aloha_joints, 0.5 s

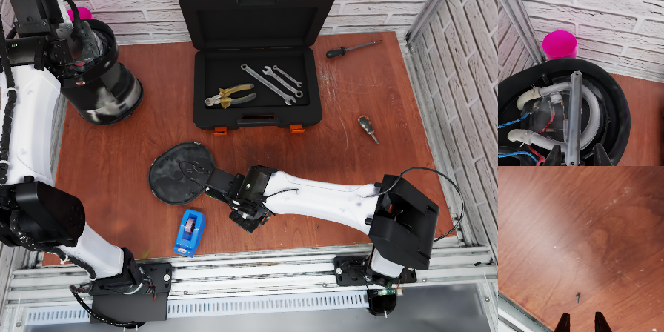R joints 65 105 73 -55 1 13, 144 1 66, 3 3 -100, 79 -61 0, 18. L joints 6 102 104 -42 -7 -6, 500 375 301, 74 20 -64, 26 -97 0, 24. Camera -21 19 856, 35 -2 -94, -4 -100 1
[0.103, 1.779, 1.820, -0.741, -0.129, -0.106, 0.26, 1.143, 1.828, 1.275, -0.966, 0.026, 0.224, 0.19]

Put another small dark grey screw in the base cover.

[0.103, 1.779, 1.820, -0.741, -0.129, -0.106, 0.25, 1.173, 1.808, 1.141, -0.907, 0.008, 0.295, 0.21]
